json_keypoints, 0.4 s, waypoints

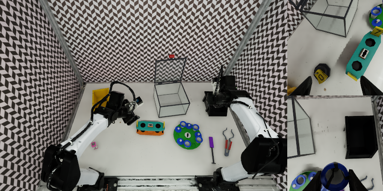R 397 -323 213, 57 -4 -82, -3 -100 2, 41. L 333 122 190, 48 -51 -71, -84 -50 -20, 80. Camera -117 62 886, 63 1 -77, 0 -100 -1
{"right": {"points": [329.6, -318.1, 311.6, 398.5, -292.3, 212.0, 396.4, -353.3, 213.5]}, "left": {"points": [275.6, 183.0, 275.6, 290.8, 96.6, 179.6, 375.0, 146.7, 200.1]}}

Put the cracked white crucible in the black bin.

{"right": {"points": [387.2, -387.5, 246.0, 470.8, -375.9, 156.4, 461.4, -429.7, 157.3]}, "left": {"points": [291.4, 115.8, 282.1, 264.3, 50.7, 173.0, 361.2, 68.7, 183.3]}}
